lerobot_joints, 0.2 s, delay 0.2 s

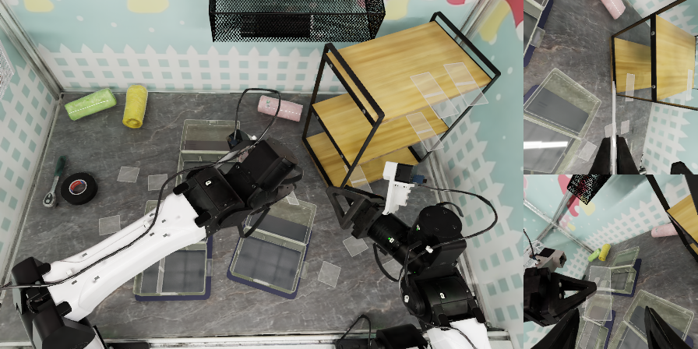R joints 8 42 36 -8 -28 37, 273 -184 276, 77 59 -22, 32 -66 -68, 60. L joints -55 103 101 -45 -10 -75, 313 -70 245, 54 -42 -73, 25 -75 61, 6. Camera -5 -3 863, 47 -5 -88, -2 -100 4
{"right_j1.pos": 8.0, "right_j2.pos": 42.3, "right_j3.pos": 36.0, "right_j4.pos": -8.0, "right_j5.pos": -28.2, "right_j6.pos": 37.2, "right_grip.pos": 65, "left_j1.pos": -54.6, "left_j2.pos": 103.4, "left_j3.pos": 100.6, "left_j4.pos": -44.8, "left_j5.pos": -10.1, "left_j6.pos": -75.3, "left_grip.pos": 7}

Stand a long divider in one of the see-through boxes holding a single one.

{"right_j1.pos": -9.9, "right_j2.pos": 50.2, "right_j3.pos": 51.0, "right_j4.pos": -26.5, "right_j5.pos": -41.9, "right_j6.pos": 14.2, "right_grip.pos": 66, "left_j1.pos": -56.8, "left_j2.pos": 103.0, "left_j3.pos": 98.4, "left_j4.pos": -53.8, "left_j5.pos": -9.3, "left_j6.pos": -70.6, "left_grip.pos": 0}
